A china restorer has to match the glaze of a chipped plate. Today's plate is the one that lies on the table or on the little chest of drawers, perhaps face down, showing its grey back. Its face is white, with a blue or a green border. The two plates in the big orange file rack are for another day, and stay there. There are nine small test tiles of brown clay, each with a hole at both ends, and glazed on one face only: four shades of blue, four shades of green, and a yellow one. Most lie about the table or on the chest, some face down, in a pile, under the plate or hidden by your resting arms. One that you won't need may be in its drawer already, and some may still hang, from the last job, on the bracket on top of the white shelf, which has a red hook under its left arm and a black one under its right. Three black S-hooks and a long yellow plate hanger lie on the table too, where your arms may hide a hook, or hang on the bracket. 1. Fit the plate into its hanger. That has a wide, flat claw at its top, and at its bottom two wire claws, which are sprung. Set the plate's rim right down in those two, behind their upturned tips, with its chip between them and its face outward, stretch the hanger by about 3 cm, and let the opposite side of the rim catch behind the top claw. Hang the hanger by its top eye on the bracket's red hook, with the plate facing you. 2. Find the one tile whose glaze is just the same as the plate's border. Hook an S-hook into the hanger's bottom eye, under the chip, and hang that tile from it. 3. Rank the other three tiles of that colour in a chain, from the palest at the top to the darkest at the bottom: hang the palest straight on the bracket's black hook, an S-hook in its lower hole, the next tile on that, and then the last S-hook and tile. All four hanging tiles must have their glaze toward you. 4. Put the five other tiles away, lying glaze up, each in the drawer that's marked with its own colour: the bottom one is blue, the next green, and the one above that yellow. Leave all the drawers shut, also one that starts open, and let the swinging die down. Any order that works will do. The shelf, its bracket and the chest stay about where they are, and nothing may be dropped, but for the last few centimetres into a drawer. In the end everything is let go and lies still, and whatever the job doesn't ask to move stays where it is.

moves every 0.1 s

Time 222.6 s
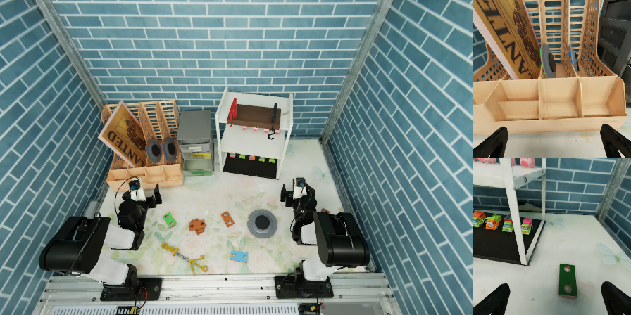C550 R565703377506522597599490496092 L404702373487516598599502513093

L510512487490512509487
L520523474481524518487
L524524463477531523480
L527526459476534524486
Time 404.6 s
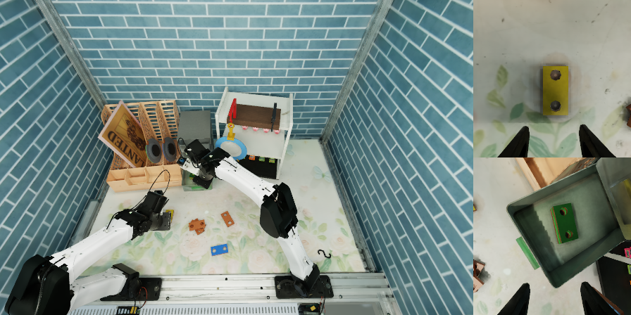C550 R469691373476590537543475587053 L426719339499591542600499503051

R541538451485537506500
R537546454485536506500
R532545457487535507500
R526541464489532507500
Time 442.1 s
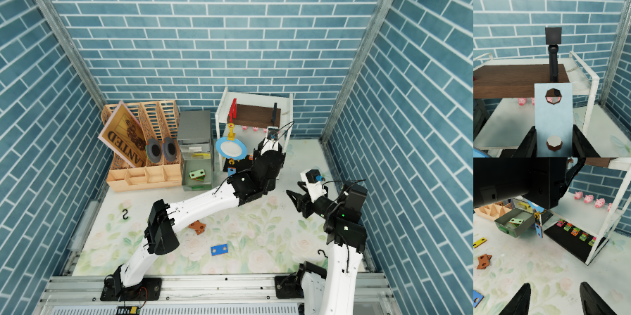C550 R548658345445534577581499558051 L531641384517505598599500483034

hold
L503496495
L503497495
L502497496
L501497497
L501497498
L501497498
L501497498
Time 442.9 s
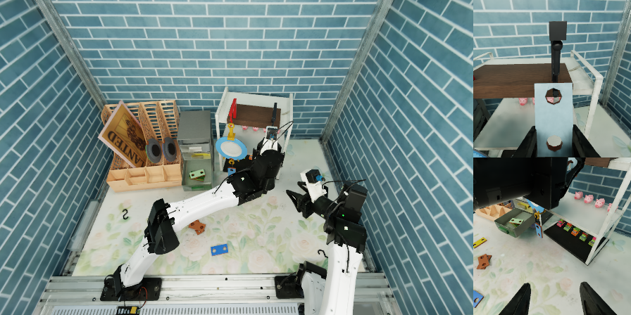C550 R548658345445534577581499558051 L530642385516506599599500484034

L501497498
L501497498
L500497499
L499497500
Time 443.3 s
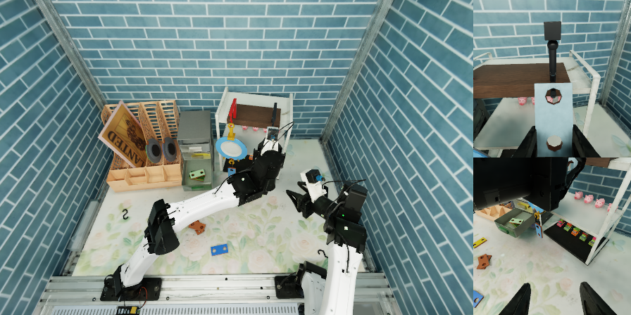C550 R548658345445534577581499558051 L531642384517505598599500483034

L499497500
L499497500
L499497500
L499497500
L499497500
L499498500
L499498500
L499498500
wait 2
L499499500500500500518
L499499500500500500518
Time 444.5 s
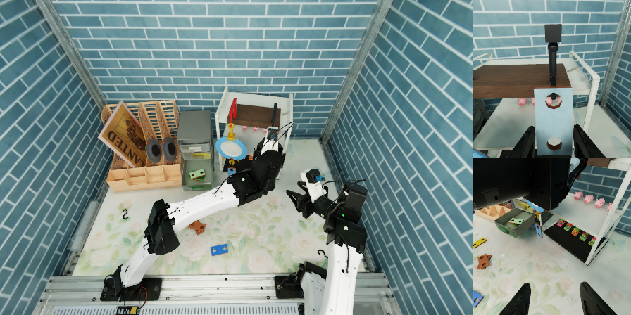C550 R548658345445534577581499558051 L531642384517505598599500483045

L499499500500500500512
hold
hold
hold
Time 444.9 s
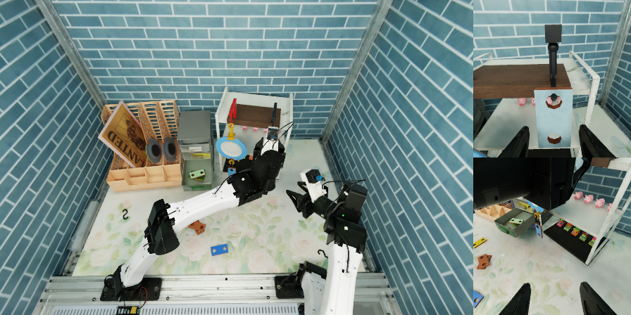C550 R548658345445534577581499558051 L531642384517505598599500483051

hold
hold
hold
hold
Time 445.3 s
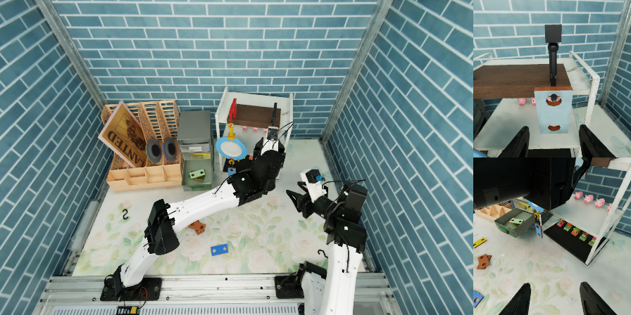C550 R548658345445534577581499558051 L531642384517505598599500483051

hold
R509511495492513506500 L494501483499499499500
R518522491483526513500 L488503466498499497500
R522532486478535517500 L465513461491497496500
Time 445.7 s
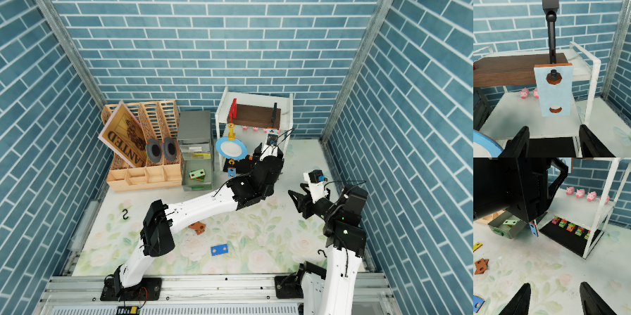C550 R551660344454536581588507547051 L529648379517509598598503483051

R523539483476537520500 L445514465486494493500
R524543483475538521495 L426517477482491491500
R525547483473539521495 L419525486479489492500
R524547482474539521493 L418537490476489494495
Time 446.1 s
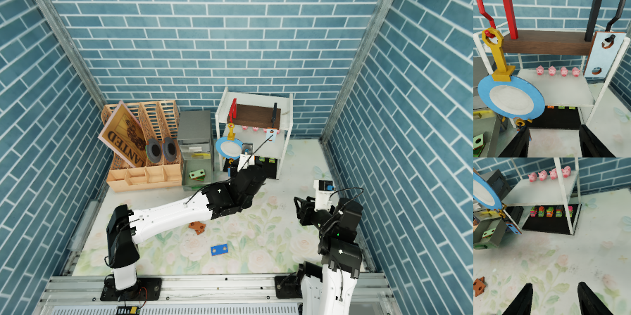C550 R557668339477546586595528511046 L509651369513524596599494488050

R525545480475540520500 L422547490474490496495
R527545479475541519500 L424552487473492497493
R527545478475541519500 L425551485473492497500
R526545478476540518500 L425548483473493497500
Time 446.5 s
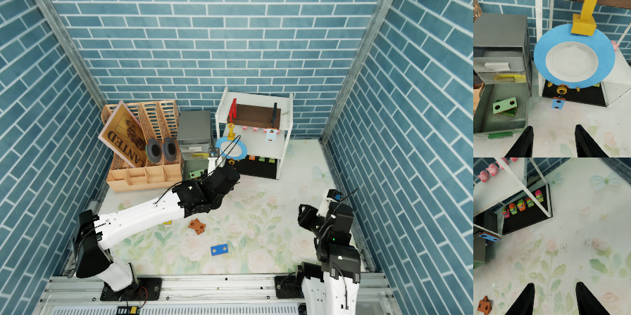C550 R561676334494559580588542476043 L487663366506544590599490498043

R525544477476539518500 L426545483473493497500
R524545477476539517500 L427546482472494497500
R523545476476539517500 L428546481472494497500
R522543476476538517500 L429547480472495498500
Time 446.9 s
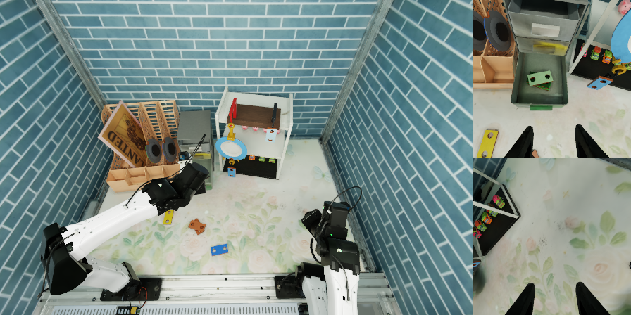C550 R568687329510576564560547435043 L459675362500566575598486512043

R521542475476537517500 L430547479472496498500
R521542474476537517500 L430546479472497498500
R518541474477536516500 L431545478473499498500
R516540473477535516500 L433544478473499498500
